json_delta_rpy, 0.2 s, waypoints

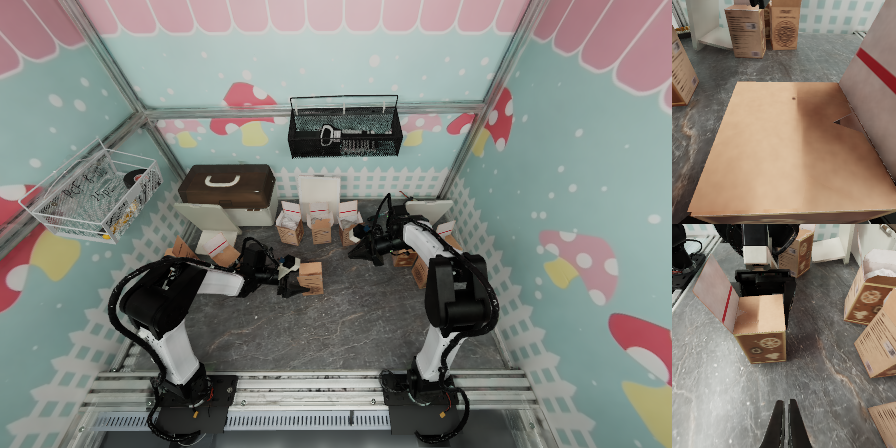R 348 -131 144, -2 86 -51, 100 1 -2, 2. L 306 28 56, 5 -95 -32, -100 -6 4, 70. Camera -55 -76 795, 63 0 -77, 0 -100 0

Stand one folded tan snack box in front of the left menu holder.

{"right": {"rotation": {"roll": -0.1, "pitch": 0.0, "yaw": 0.1}}, "left": {"position": {"x": 3.1, "y": -1.9, "z": 1.2}, "rotation": {"roll": 0.0, "pitch": -0.5, "yaw": 0.4}, "grip": 0.67}}
